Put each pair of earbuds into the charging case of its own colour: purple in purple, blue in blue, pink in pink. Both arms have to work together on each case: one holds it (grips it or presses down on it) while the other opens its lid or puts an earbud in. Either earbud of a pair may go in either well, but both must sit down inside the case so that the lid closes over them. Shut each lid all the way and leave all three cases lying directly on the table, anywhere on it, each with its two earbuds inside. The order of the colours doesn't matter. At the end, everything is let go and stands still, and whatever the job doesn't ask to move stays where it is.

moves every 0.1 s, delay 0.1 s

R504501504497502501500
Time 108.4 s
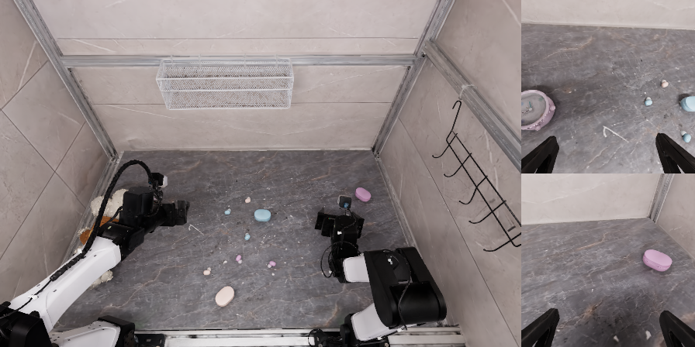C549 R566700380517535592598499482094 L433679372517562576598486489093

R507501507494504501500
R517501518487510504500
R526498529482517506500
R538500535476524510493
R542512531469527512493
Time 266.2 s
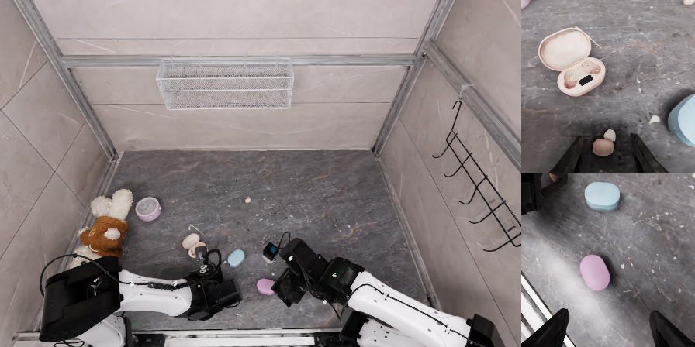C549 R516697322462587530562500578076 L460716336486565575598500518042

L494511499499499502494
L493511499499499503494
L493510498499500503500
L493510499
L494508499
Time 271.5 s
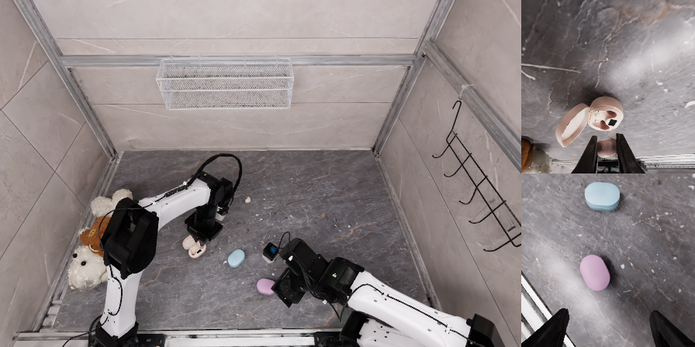C549 R516697322462587530562500578076 L452709354476595481583510446018

L495510503501508501500
L495512503501508502500
L495512502501505502500
L495512502502504502500
L496512501502502502500
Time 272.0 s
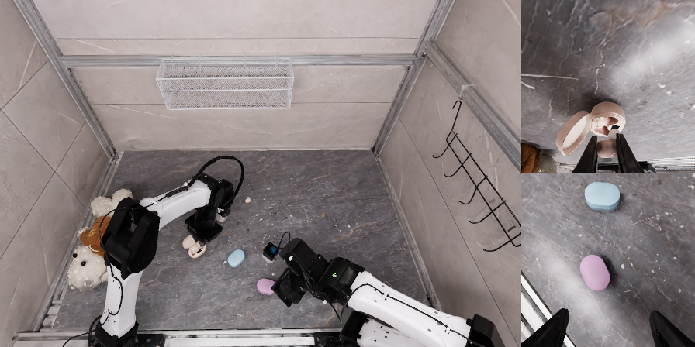C549 R516697322462587530562500578076 L451710355475595482580509441018

L496512501502502502500
L497509502
L497509501
L497507501
L496506500
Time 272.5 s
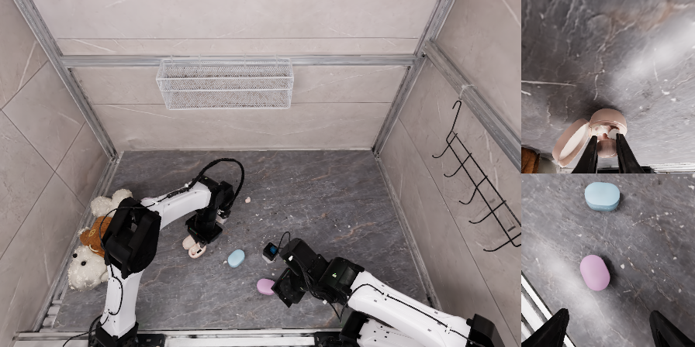C549 R516697322462587530562500578076 L451713355475595483579510440018

L496506500
L496505500
L497504500
L499502501
hold
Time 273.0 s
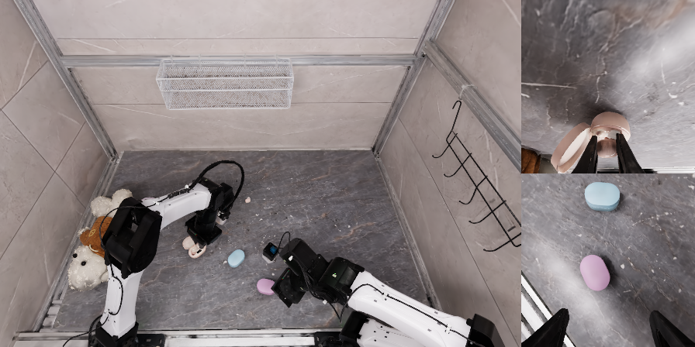C549 R516697322462587530562500578076 L450714355474595484579511439018

hold
hold
hold
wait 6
L500499500499500500514
L500498500499500500506
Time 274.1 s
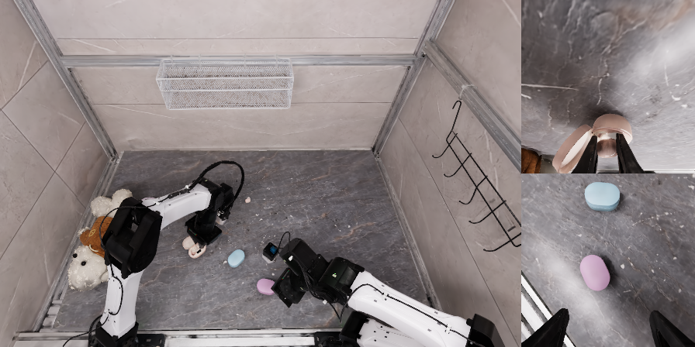C549 R516697322462587530562500578076 L450714355473595484579512439020

L501491499
L502485498
L507475502502497498500
L512467507505495495500
L524470522514487489505
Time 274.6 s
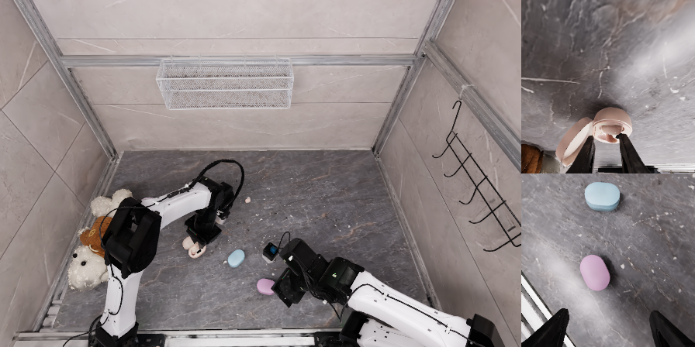C549 R516697322462587530562500578076 L450711356473595484579512440024

L534475533521479483505
L546484549531471478508
L556489564540466474505
L562493575548463475507
L563495578551461478505
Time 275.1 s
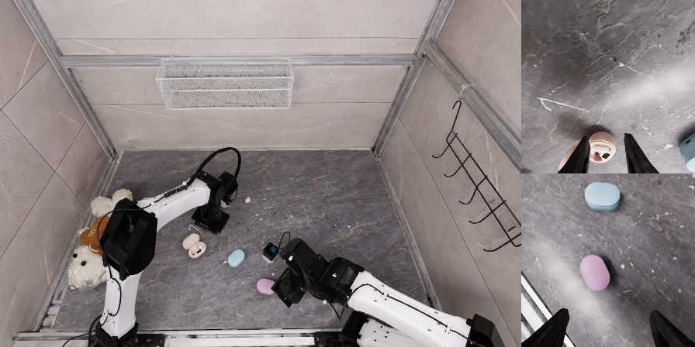C549 R516697322462587530562500578076 L462711369490599508594513469035

L562493584555459483507
L559494588557457487500
L550498582552459492505
L541494575549463494500
L525484557539471495500
